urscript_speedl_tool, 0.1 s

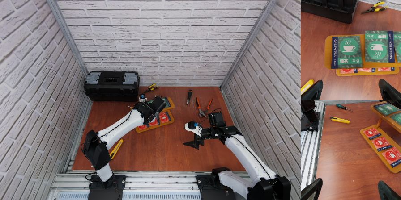R 203 746 321, -80 58 15, 19 1 98, 89. L -36 716 453, -18 78 60, 96 0 29, 88. Camera 931, 0 79 61, 100 0 0

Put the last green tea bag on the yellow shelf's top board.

speedl(in_tool([0.000, 0.000, 0.000, 0.00, 0.00, 0.00]), a=5) # right
rq_move(0) # right
speedl(in_tool([-0.014, -0.002, -0.021, -0.04, 0.01, -0.03]), a=5) # left
rq_move(0) # left
